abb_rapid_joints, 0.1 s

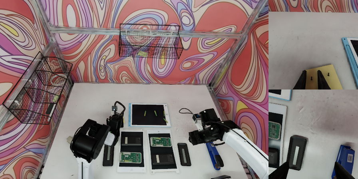R joints 10 70 51 -57 0 0, 238 -265 116, 23 4 -97, 17 -99 0, 80. L joints -23 113 38 47 -22 -10, 437 198 37, 89 5 -45, 5 -100 -2, 18. Camera -87 114 894, 66 -4 -75, -3 -100 3
T_ROB_R: MoveAbsJ [10.4,70.4,50.9,-56.6,0.3,0.0], vmax, fine, tool0;
T_ROB_R: g_MoveTo 79.9;
T_ROB_L: MoveAbsJ [-22.5,113.1,38.2,46.5,-22.2,-10.4], vmax, fine, tool0;
T_ROB_L: g_MoveTo 18.1;

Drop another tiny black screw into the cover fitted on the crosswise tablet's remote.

T_ROB_R: g_MoveTo 79.7;
T_ROB_L: MoveAbsJ [-22.6,114.7,38.4,46.4,-22.2,-10.4], vmax, fine, tool0;
T_ROB_L: g_MoveTo 18.0;
